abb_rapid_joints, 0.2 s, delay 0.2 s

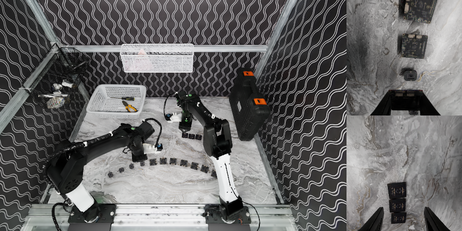R joints 22 134 121 -72 -2 -58, 437 -125 73, 5 5 -100, 98 -17 4, 56. L joints -40 99 69 -57 0 38, 245 104 76, 4 -3 -100, -98 -21 -4, 37. Camera -125 -62 879, 63 0 -78, 0 -100 0
T_ROB_R: MoveAbsJ [22.3,133.6,120.7,-72.4,-1.5,-58.3], vmax, fine, tool0;
T_ROB_R: g_MoveTo 56.3;
T_ROB_L: MoveAbsJ [-40.5,98.7,69.3,-56.8,-0.3,38.4], vmax, fine, tool0;
T_ROB_L: g_MoveTo 37.0;

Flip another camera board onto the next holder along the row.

T_ROB_R: MoveAbsJ [22.9,136.4,121.2,-75.5,0.5,-60.0], vmax, fine, tool0;
T_ROB_R: g_MoveTo 56.9;
T_ROB_L: MoveAbsJ [-41.2,100.5,70.2,-59.7,-1.9,37.6], vmax, fine, tool0;
T_ROB_L: g_MoveTo 31.2;
